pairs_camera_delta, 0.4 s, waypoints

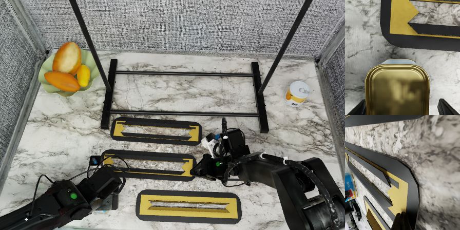R 70 185 909, -73 27 62, 68 38 63, 0. L -217 242 846, -1 16 99, 100 -1 1, 79. Camera 893, 0 -50 -87

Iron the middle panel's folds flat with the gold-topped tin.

R: position x=+13 y=+23 z=+14 rotation rx=-3.9 ry=+5.9 rz=-1.7 | L: position x=-4 y=+6 z=+7 rotation rx=-1.3 ry=-0.3 rz=+0.4 grip=-24
